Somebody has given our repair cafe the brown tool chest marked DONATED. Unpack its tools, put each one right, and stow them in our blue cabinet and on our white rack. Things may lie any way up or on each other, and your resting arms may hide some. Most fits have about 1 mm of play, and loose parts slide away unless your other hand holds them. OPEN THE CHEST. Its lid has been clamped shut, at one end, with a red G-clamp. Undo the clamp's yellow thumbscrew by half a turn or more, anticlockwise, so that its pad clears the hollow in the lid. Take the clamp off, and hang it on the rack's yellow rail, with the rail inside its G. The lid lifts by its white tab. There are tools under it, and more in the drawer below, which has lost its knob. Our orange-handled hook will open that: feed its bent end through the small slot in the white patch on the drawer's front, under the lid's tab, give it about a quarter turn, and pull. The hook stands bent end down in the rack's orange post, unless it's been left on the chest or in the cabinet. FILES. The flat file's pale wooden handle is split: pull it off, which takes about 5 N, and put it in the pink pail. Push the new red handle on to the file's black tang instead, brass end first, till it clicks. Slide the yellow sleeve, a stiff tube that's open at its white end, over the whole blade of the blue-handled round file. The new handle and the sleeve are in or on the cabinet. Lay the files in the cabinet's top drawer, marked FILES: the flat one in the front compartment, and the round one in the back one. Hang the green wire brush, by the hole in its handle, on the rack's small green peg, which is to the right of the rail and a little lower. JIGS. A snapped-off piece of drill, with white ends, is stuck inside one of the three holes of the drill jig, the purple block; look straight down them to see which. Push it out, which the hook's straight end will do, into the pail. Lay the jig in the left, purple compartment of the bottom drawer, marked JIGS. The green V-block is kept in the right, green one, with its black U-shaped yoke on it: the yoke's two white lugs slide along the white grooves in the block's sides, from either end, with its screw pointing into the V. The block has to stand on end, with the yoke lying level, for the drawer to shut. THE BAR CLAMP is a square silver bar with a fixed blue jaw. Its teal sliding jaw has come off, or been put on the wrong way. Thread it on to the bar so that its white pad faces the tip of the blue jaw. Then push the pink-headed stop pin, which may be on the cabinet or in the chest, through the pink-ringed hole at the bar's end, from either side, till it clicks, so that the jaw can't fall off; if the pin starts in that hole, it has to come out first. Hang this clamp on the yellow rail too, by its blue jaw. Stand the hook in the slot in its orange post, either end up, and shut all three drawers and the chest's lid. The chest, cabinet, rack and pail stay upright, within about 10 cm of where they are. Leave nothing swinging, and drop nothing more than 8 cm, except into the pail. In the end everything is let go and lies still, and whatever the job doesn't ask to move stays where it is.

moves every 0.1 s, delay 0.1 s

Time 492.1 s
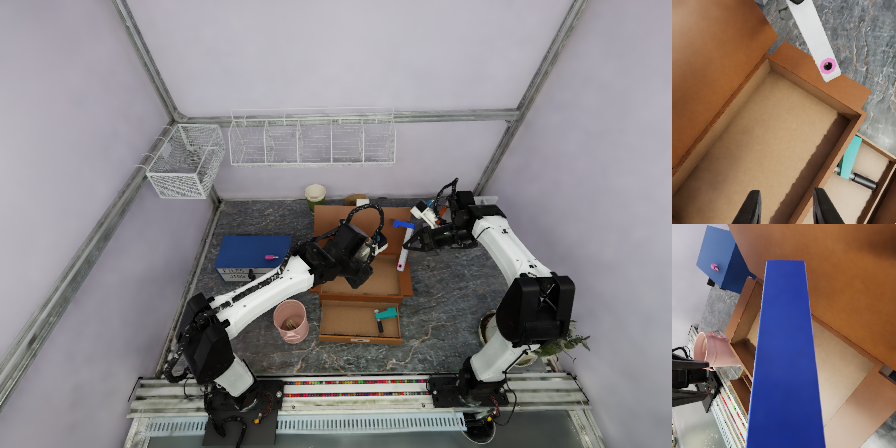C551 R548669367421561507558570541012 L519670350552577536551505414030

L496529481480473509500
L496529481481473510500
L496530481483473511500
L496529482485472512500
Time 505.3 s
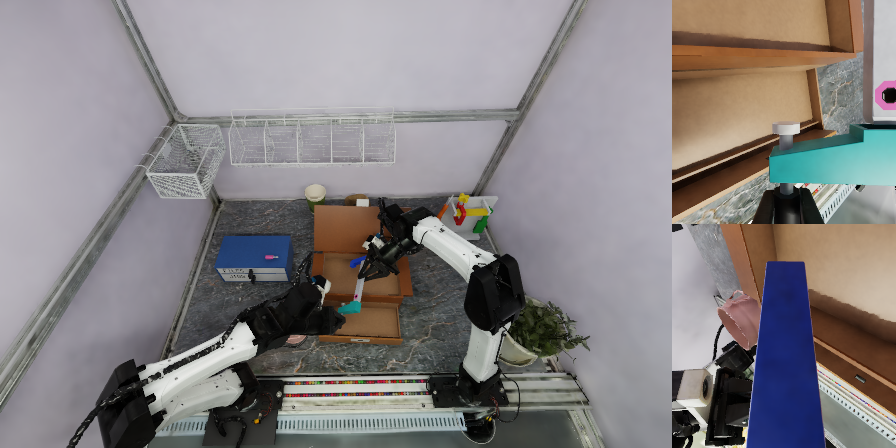C551 R514677344429560463569571483012 L500686318569568527573435478014

R499498501
hold
hold
hold
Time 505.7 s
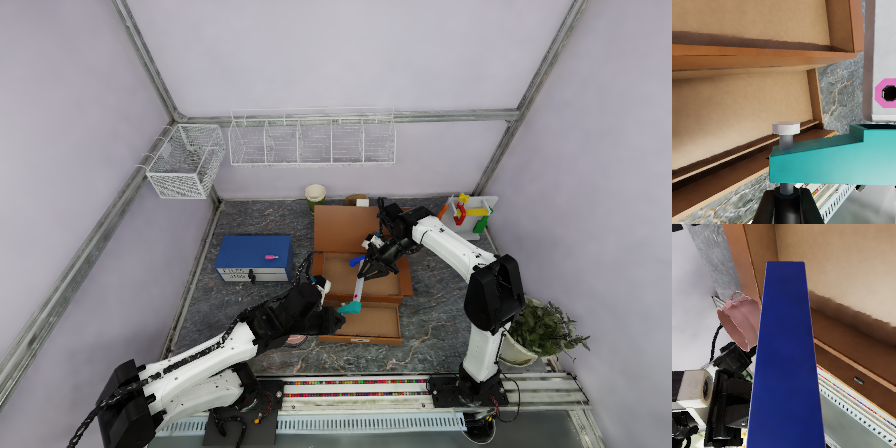C551 R513676344430561464569571485012 L500686318569568527573435478014

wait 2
R499500500
R498500499
R498500498
R499501497
R499501498
R500502497
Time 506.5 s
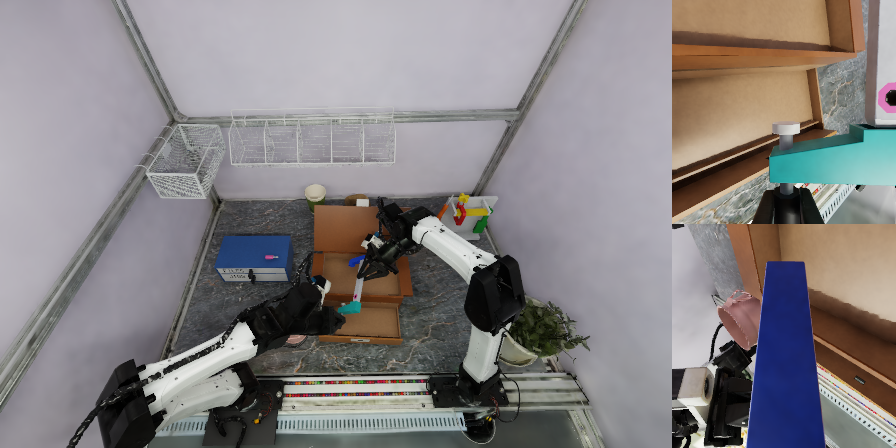C551 R513676344430561464569571486012 L500686318569568527573435478014

R500504496
R500505495
R500506495497501499490
R500507496497501498490
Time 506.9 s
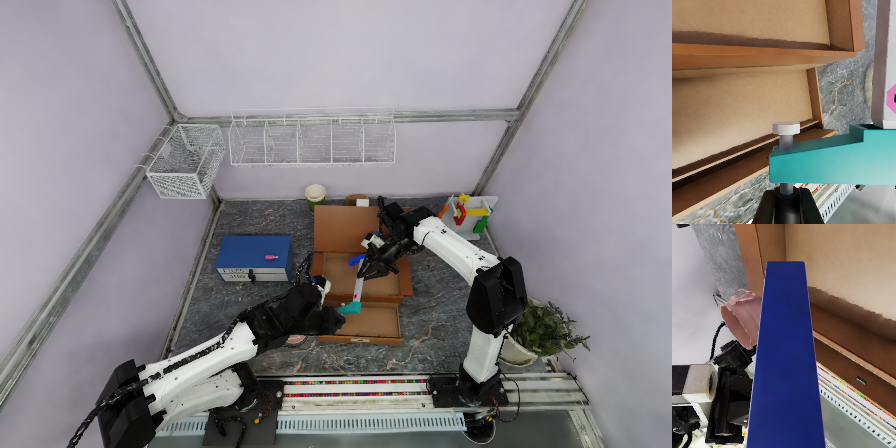C551 R513675343429561465568572488012 L500686318569568526572435478014

R500507496496501498490
R500507496496501499490
R500507497497501499490
R500506497497500499490
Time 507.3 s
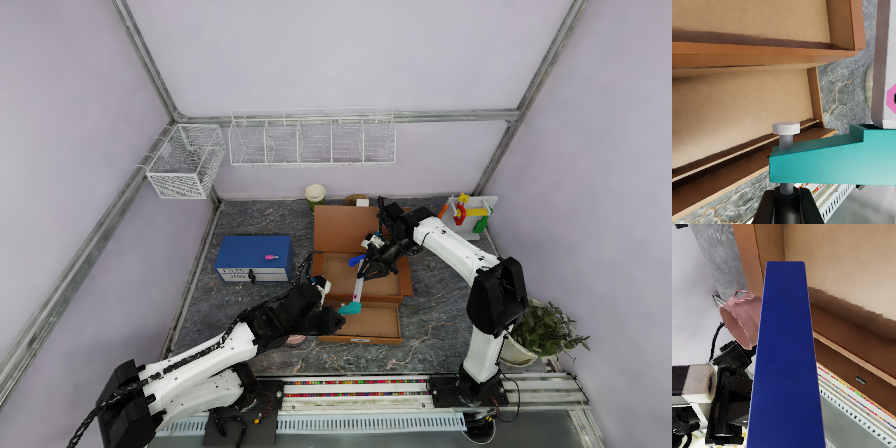C551 R513675343430562465569571487012 L500686318569568526573435478014

R499503497 L501499501
R499501499 L501499501
R500501499 L501499501
hold
L501499501
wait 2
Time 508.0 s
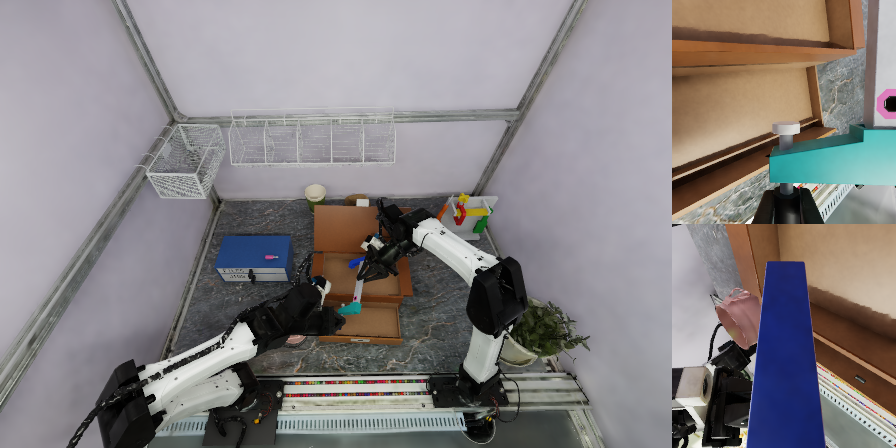C551 R513676342430562464569571486012 L500686317569568526572434478014

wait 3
R499501500
hold
R499502499
R499502498
R499502498
R499502498
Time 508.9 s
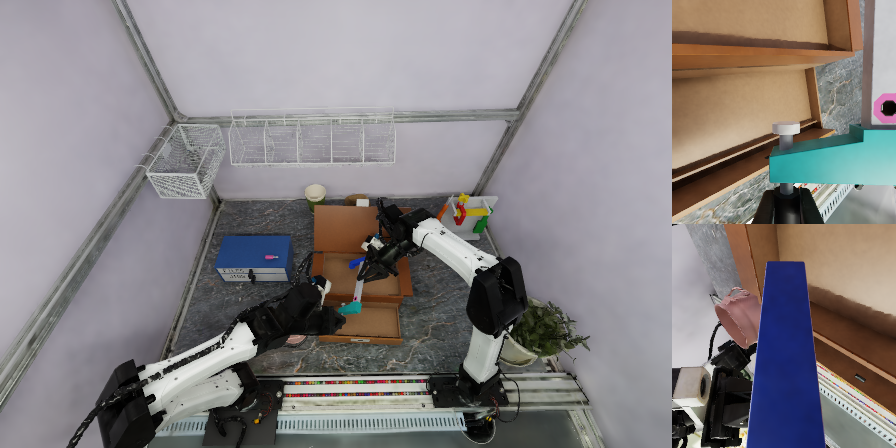C551 R513676342430562464570570486012 L500686318569567526572434478014

R499501499
hold
hold
hold
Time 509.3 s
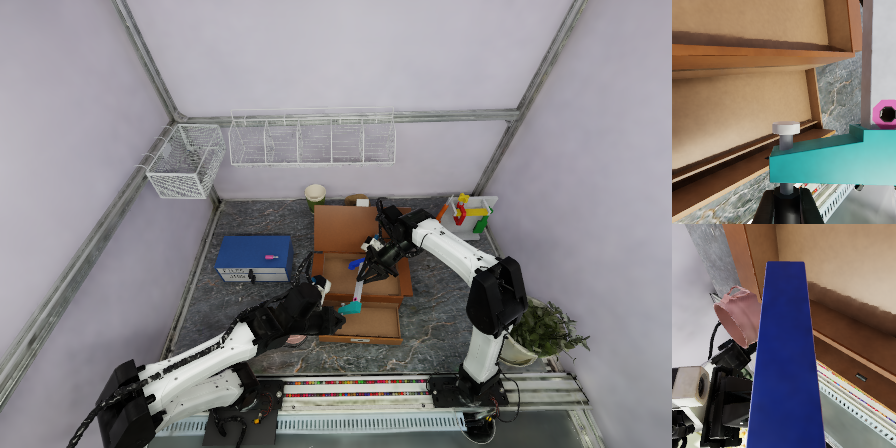C551 R513676342430561463569570485012 L500686318569567527572434478014

hold
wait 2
R499500498501501501490 L500500500500500500490
R497499496501501502490 L500499501501499500490
R497499492 L501500501
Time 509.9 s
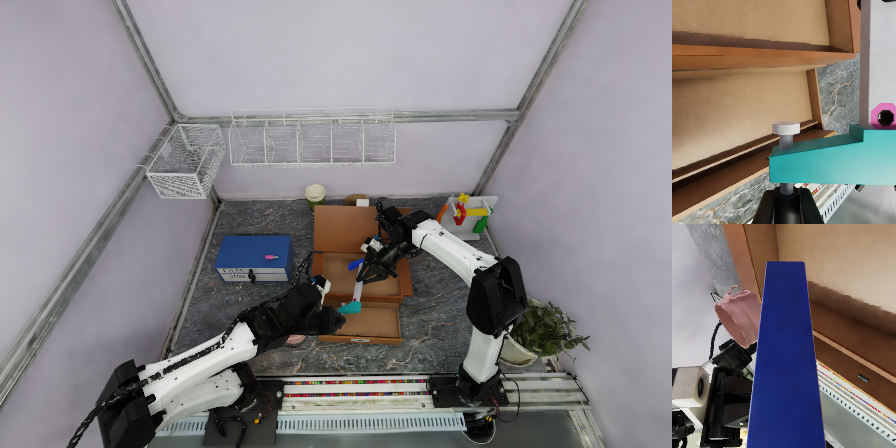C551 R512677341429560463569571484012 L500686318569568527573435479014

R497497490501500501490 L502498502502497499490
R497496488 L502497501502498499490
R497495488 L502497501
R497495487 L502497501
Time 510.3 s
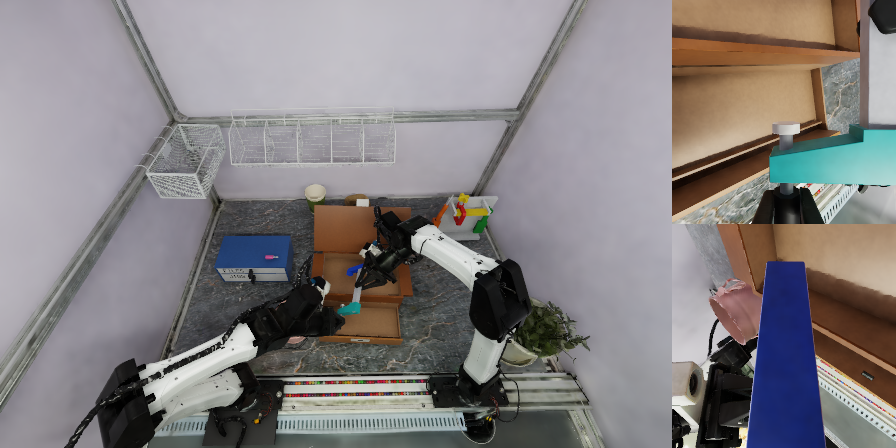C551 R511679337429560462569571483012 L500687317567569527574436480014

R497494487 L502496501502500498490
R497493488 L502495502
R498493490 L502495502
R499493492 L502495502
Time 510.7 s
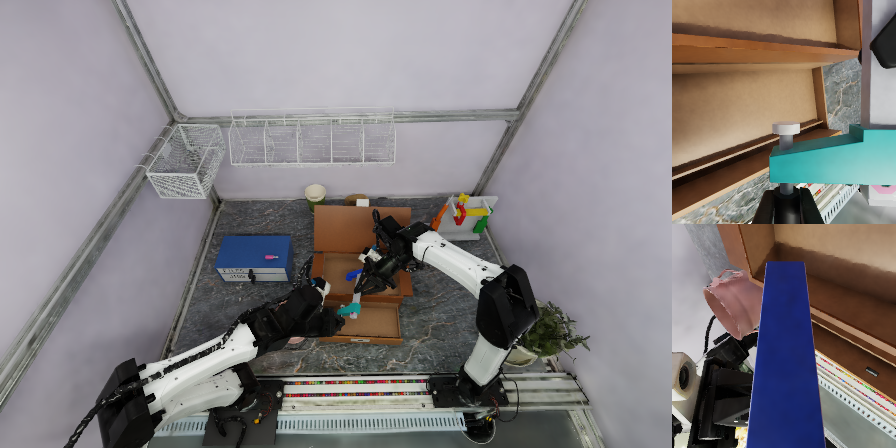C551 R511679333430560462569571484012 L500687317567569527574436480014

R499493491 L502495502501501498490
R499494491502501500490 L501495503
R499494490 L501495502
R499495494 L501496501
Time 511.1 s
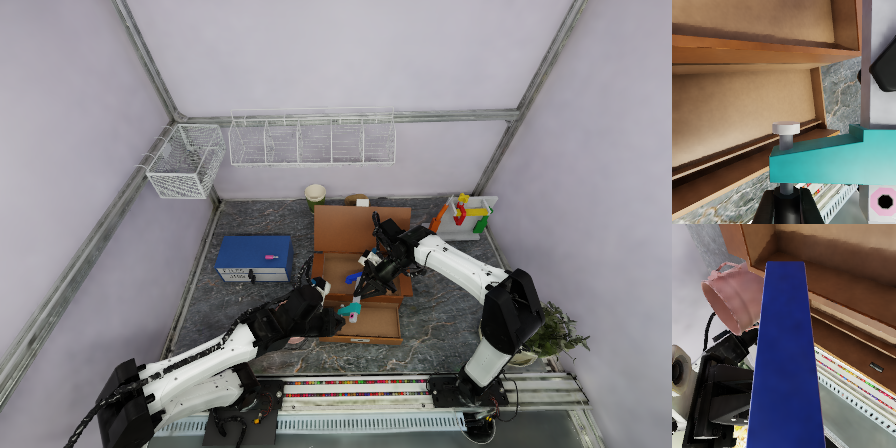C551 R510678331429560462569571484012 L500687317568568527573435480014

R500495498 L501496501
R501496502 L501497501
R501496502503501500490 L501497501
R501496502 L501497501
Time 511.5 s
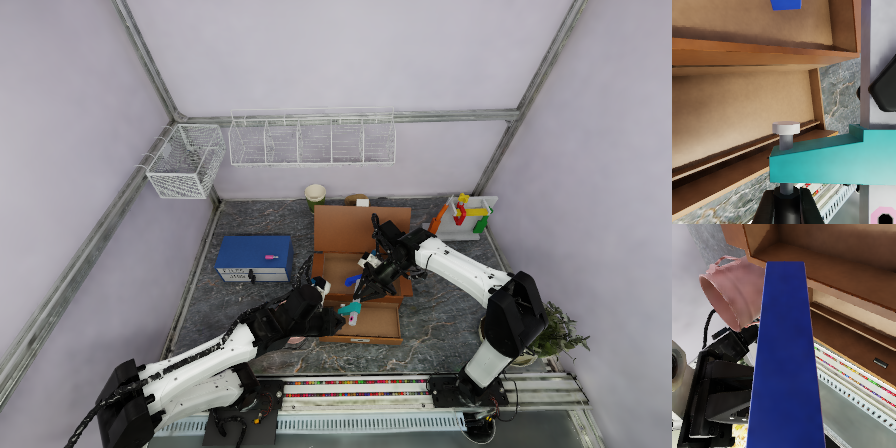C551 R510678329429560462569571484012 L500686318568568528573435480014

R501496501 L501497500
R501496501 L501498500
R501497501
hold
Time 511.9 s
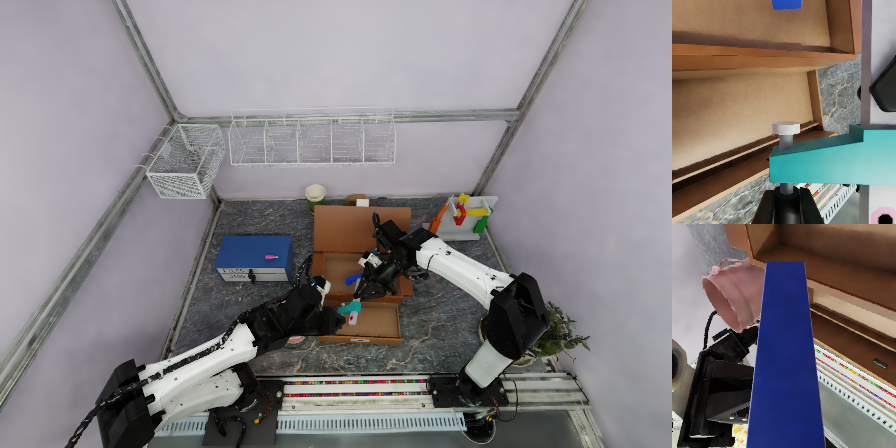C551 R510677329429561463569571484012 L500686318569567528573435479014

hold
hold
L500500499499501501516
L499500499499501501516
L500500499499501501513
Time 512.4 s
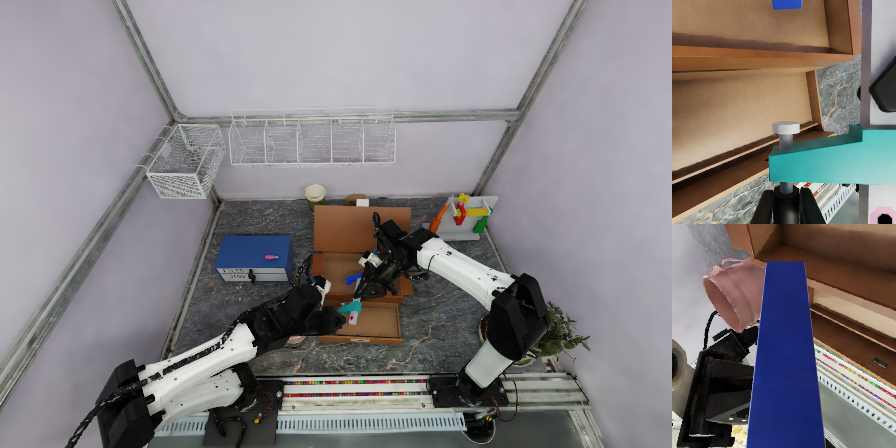C551 R510677329429561464569571485012 L500685318569567528572434478021

L499503498
L499505497
L499505498
L499503499
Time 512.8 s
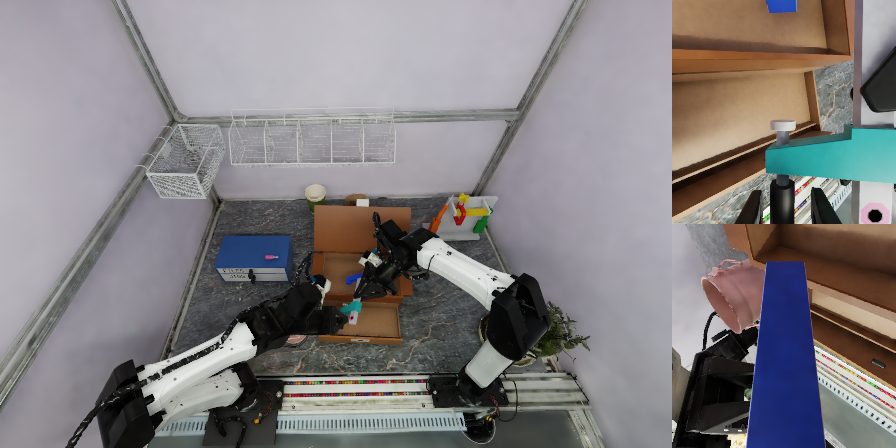C551 R510677329430561464569571485012 L500685318569567528572435478028

L500502499
hold
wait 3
L487496493499501503500
L475493485498503506500
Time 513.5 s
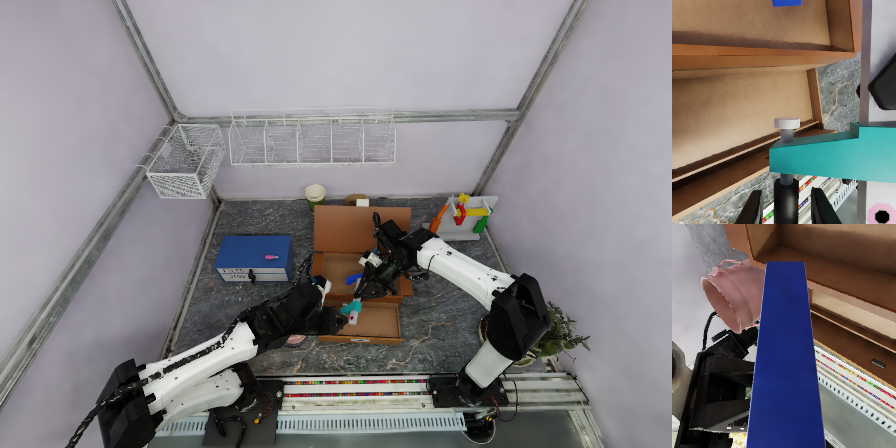C551 R510677329430561464569571485012 L500686318568568527573435478028

L476492486499503505500
L477490496505505507500
L477494506509507511500
L473497517513509516500
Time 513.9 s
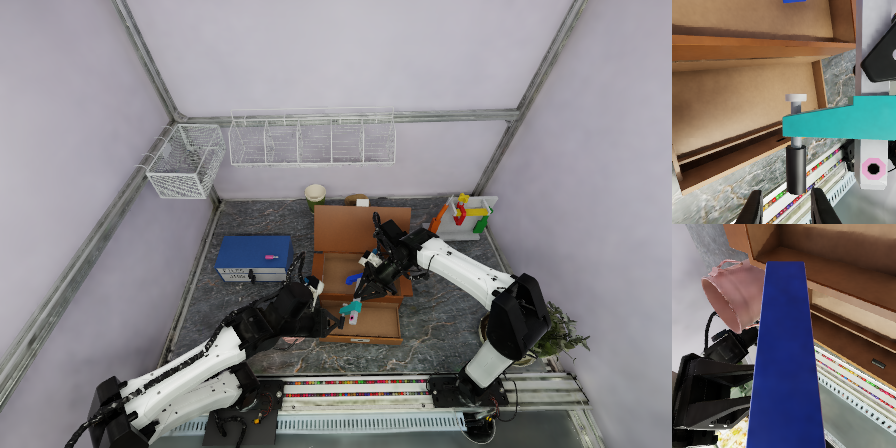C551 R510677329430561464569571485012 L493682316566571526575439475028

L472497522516511518500
L471501524516513522500
L470504525515515524500
L469503526513516525500
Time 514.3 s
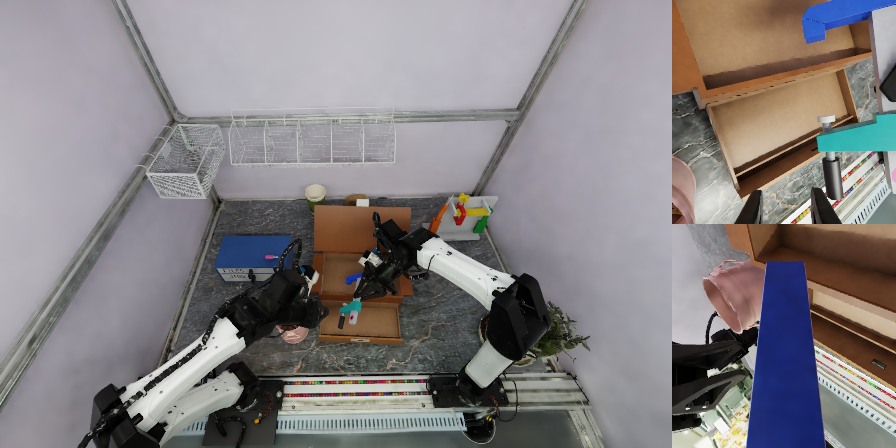C551 R510677329429561464569571485012 L487681322558575531580453463028

L468503526512516525500
L469502524510518524500
L469503523508519524500
L469503523506520524500
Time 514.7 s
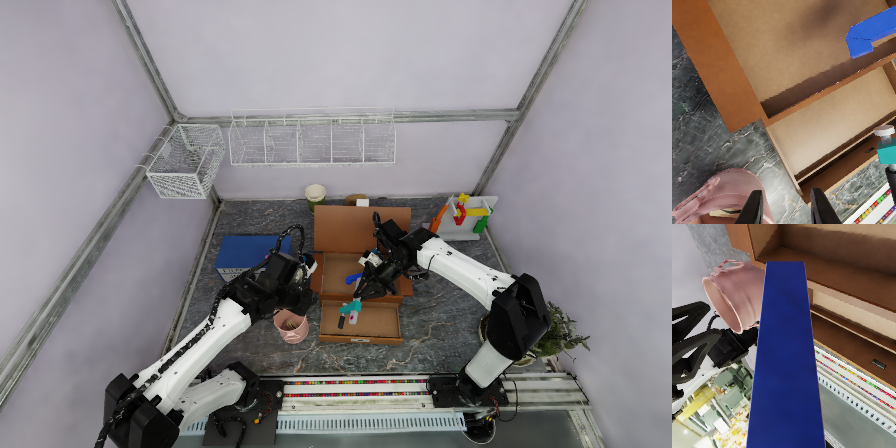C551 R510677329429561464569571485012 L478681333543584533582479446028

L469503522505521524500
L470503521503522523500
L470503520501523522500
L470503519499523521500
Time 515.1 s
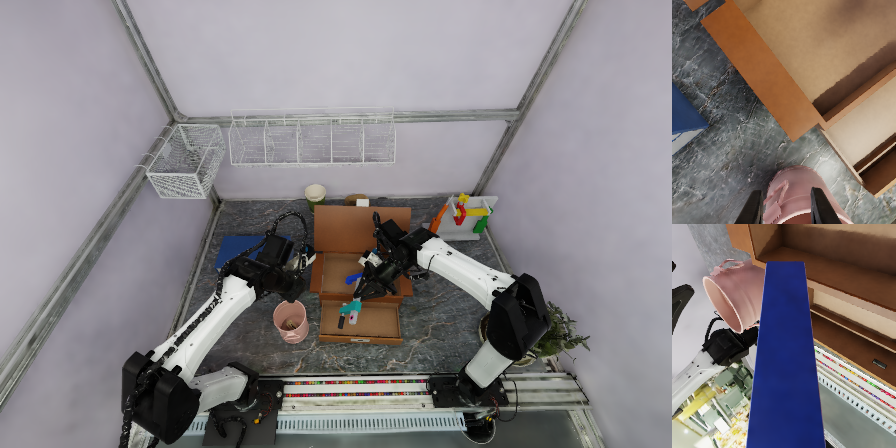C551 R510677329429561464569571485012 L469681342530590530573498432028

L469503518498524521500
L470503517496525519500
L470503516495526519500
L471503516493526517500
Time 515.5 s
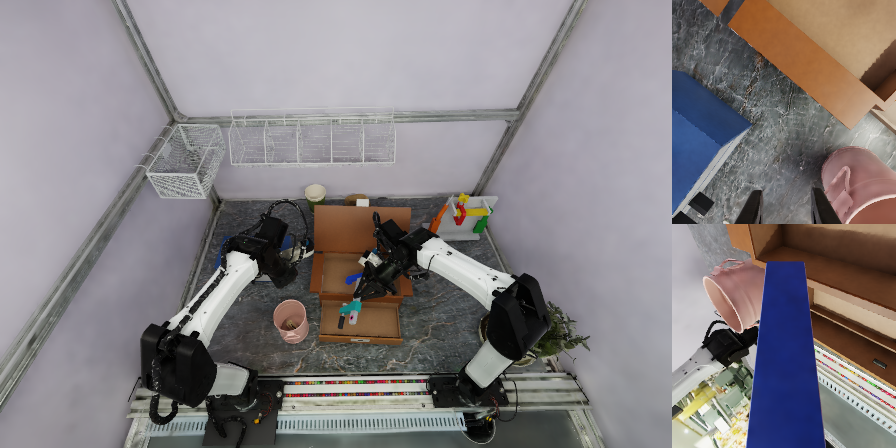C551 R510677329429561464569571485012 L461680351519595524556509418028

L471503514492526516500
L471503514491525514500
L472503514490525513500
L473503514489524512500
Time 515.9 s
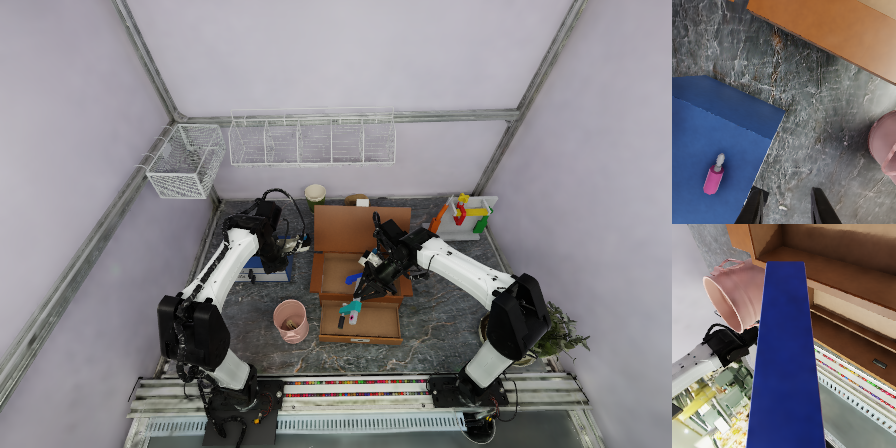C551 R510677329429561464569571485012 L453680360511598516534512407028

L473504514488524511500
L474504512488523509500
L476504508488520507500
L480504503489517506500
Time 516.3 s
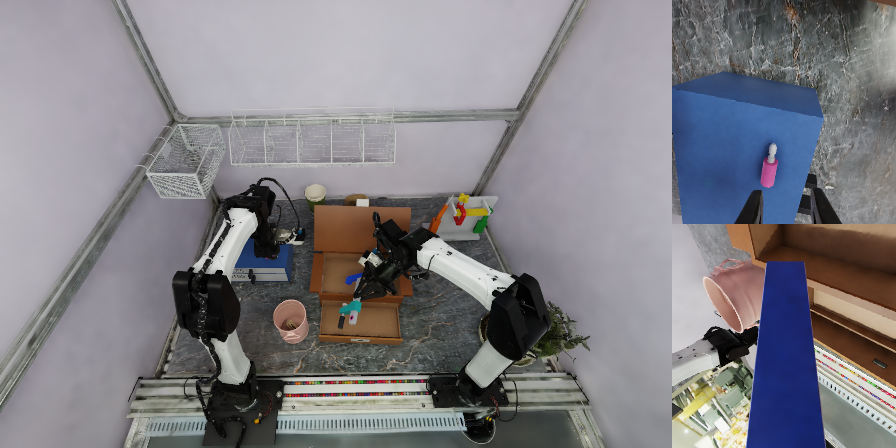C551 R510677329429561464569571485012 L446680370505599510512509401028

L485506500490513505500
L488508497491510504500
L490510497492507503500
L491510496492505502500
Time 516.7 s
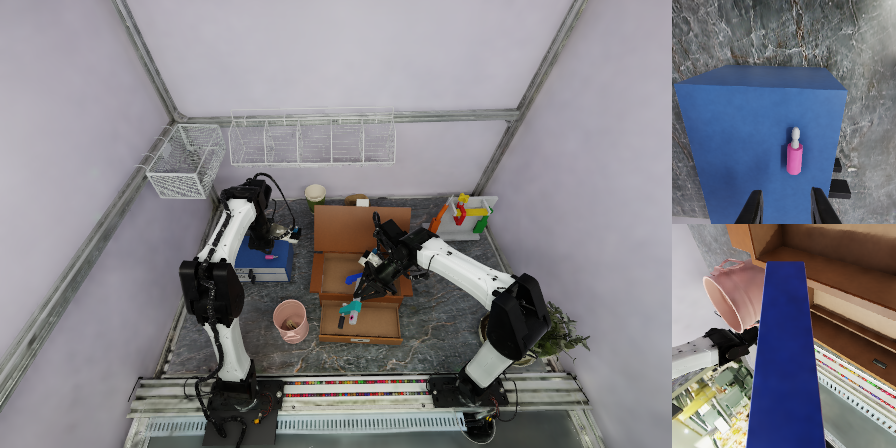C551 R510677329429561464569571485012 L442680374502600506500506400028

L493508496493503502500
L495509494494501501500
L496511491494500501500
L496513490494499501500
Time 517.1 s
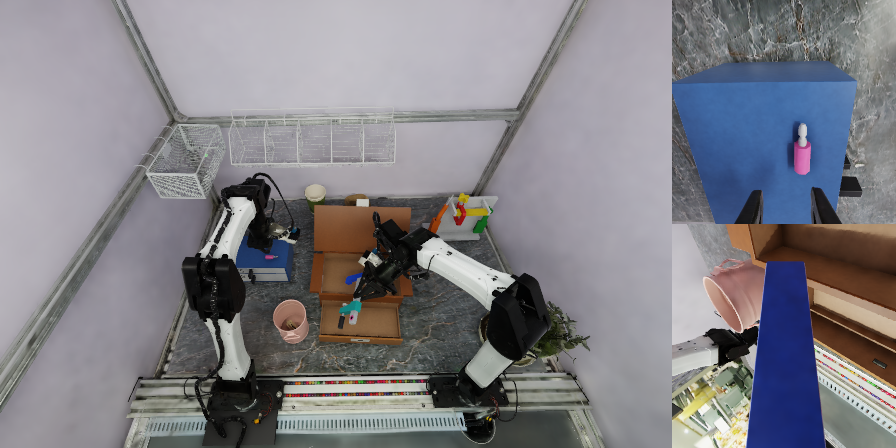C551 R510677329429561464569571485012 L441682376501600504495504400028

L497514490494499501500
L497513491495499501500
L497510492495498501500
L497508492496498501500
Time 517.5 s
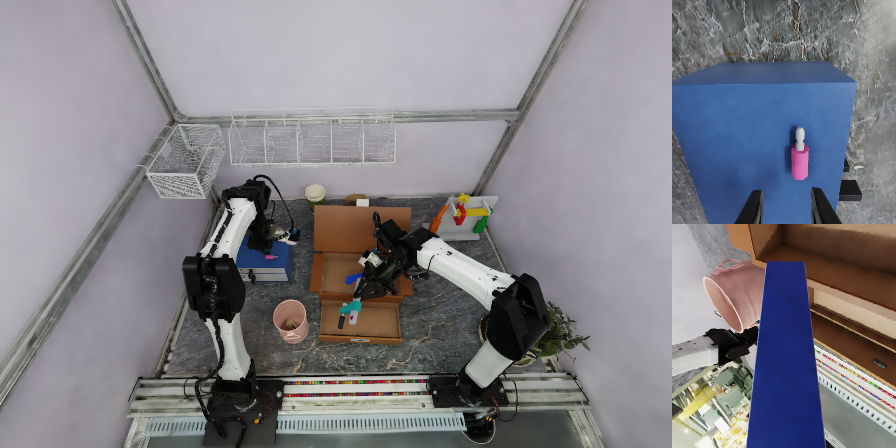C551 R510677329429561464569571485012 L440683375501600503495503400028

L497507491495499501500
L497507491495499501500
L497507491495499501500
L497506491495499501500
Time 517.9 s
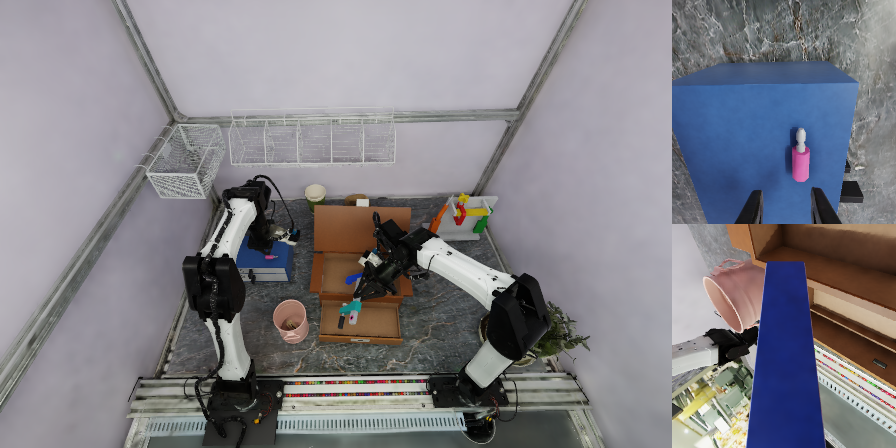C551 R510677329429561464569571485012 L440684375501600503495503400028

L498505493496499501500
L499503494497499500500
L500502496
L500502498
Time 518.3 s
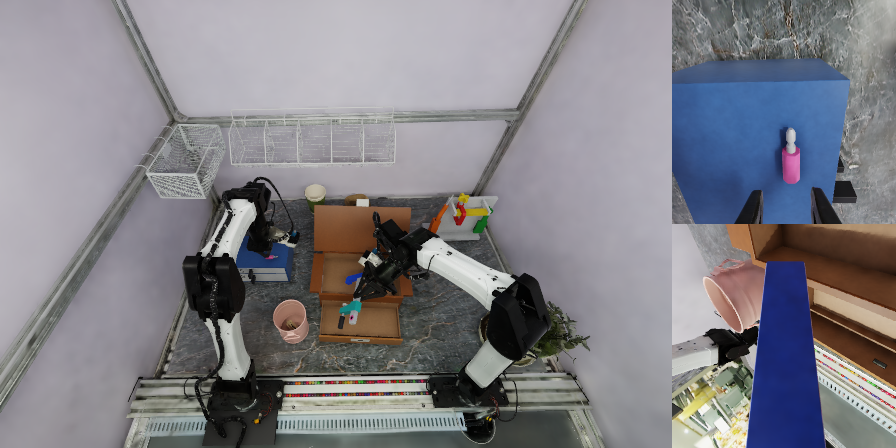C551 R510677329429561464569571485012 L440685374500600500495500400028

hold
hold
hold
hold
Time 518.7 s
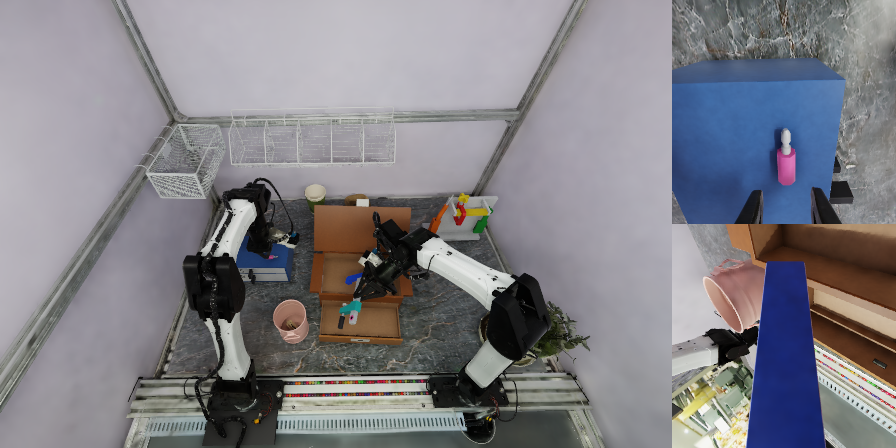C551 R510677329429561464569571485012 L440685373500600499496499400028

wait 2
L500505502501500500500
L500509504502500500500
L500511505
L500510506503500501500
L500509506504499501500
L499509505503500501500
